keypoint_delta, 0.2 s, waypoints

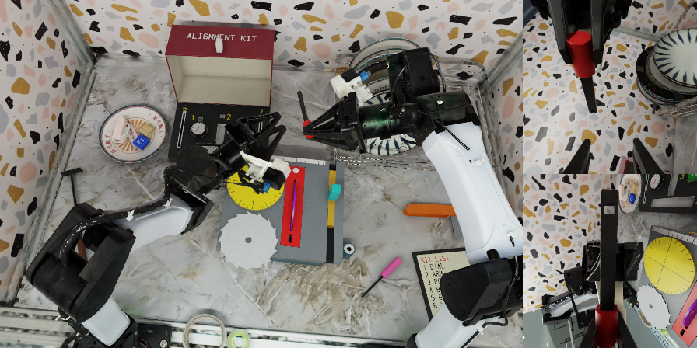R 99 579 362, -91 40 5, 40 92 -4, 15. L 38 624 406, 80 -20 57, 30 95 -9, 36. Camera 887, 1 90 43, 100 -1 0

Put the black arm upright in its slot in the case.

R497484503504506502490478505 L502477497500471496498481485
